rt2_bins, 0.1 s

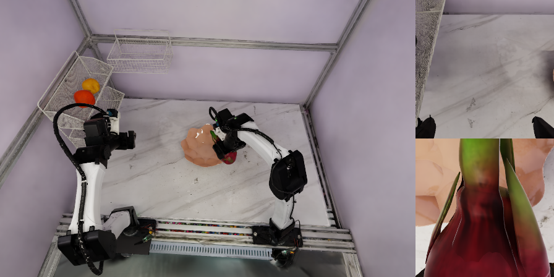R 317 -85 137, 11 9 -99, 57 -82 -1, 83. L 295 342 262, 76 0 -66, 0 -100 0, 88. Camera -182 -20 975, 56 2 -83, 5 -100 1

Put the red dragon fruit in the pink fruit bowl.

0 139 140 122 130 124 136 41 128 128 128 128 128 128 8
